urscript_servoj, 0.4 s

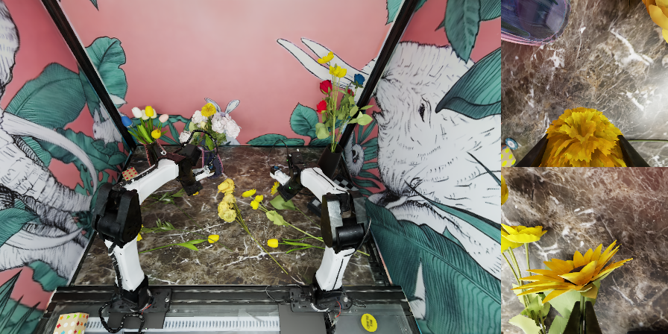R joints 9 106 76 -46 -10 -29, 387 -214 77, 21 20 -96, 62 -78 -2, 3. L joints -18 112 89 -52 -8 38, 413 181 100, 28 3 -96, -80 -55 -25, 58. Camera -118 -53 882, 63 -2 -77, 0 -100 2
servoj([0.1610, 1.8531, 1.3259, -0.7958, -0.1728, -0.5014]) # right
rq_move(246) # right
servoj([-0.3193, 1.9561, 1.5587, -0.9107, -0.1351, 0.6625]) # left
rq_move(98) # left

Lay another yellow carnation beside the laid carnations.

servoj([0.1683, 1.9098, 1.2896, -0.7782, -0.1631, -0.5210]) # right
rq_move(255) # right
servoj([-0.3257, 2.0168, 1.4907, -0.8513, -0.1532, 0.6796]) # left
rq_move(108) # left
